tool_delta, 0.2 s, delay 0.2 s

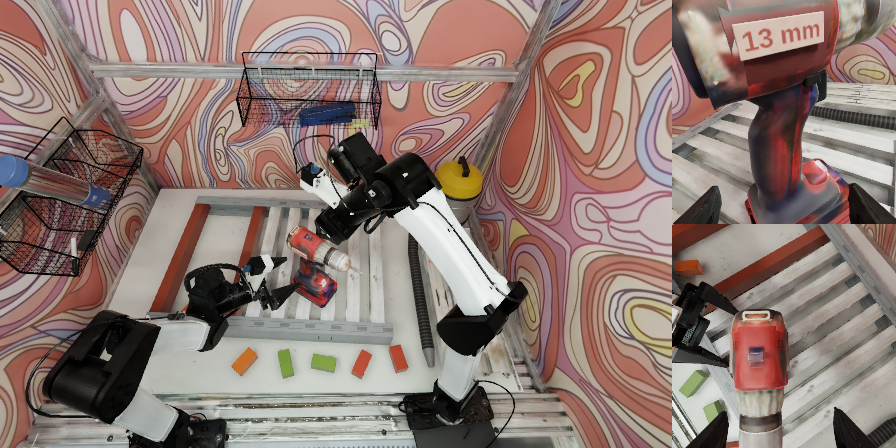R -6 524 431, -44 83 33, 59 -1 81, 63. L -105 693 412, 88 4 48, 47 9 -88, 75. Camera 872, 1 77 63, 100 -1 0

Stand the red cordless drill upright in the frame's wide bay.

R432616536470502550499 L507502502498502503499
